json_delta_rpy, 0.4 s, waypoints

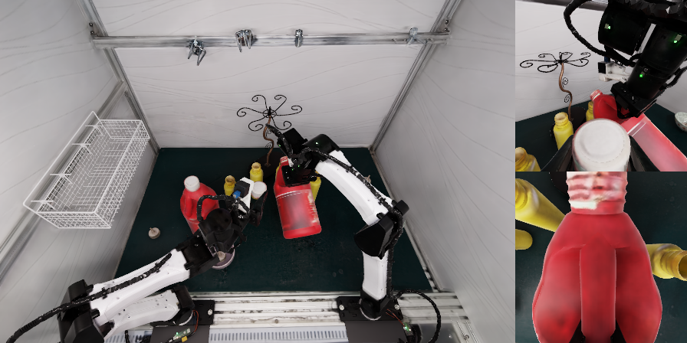R 355 -75 241, 33 4 -94, 17 -99 2, 14. L 256 55 330, 85 -53 1, -53 -85 0, 47. Camera -134 61 880, 64 -1 -76, -2 -100 0

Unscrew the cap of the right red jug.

{"right": {"position": {"x": -2.4, "y": -1.3, "z": 1.7}, "rotation": {"roll": 0.1, "pitch": -0.2, "yaw": 0.0}, "grip": 0.00}, "left": {"position": {"x": 0.2, "y": 0.1, "z": 0.1}, "rotation": {"roll": -0.1, "pitch": -0.1, "yaw": 0.0}, "grip": 0.45}}
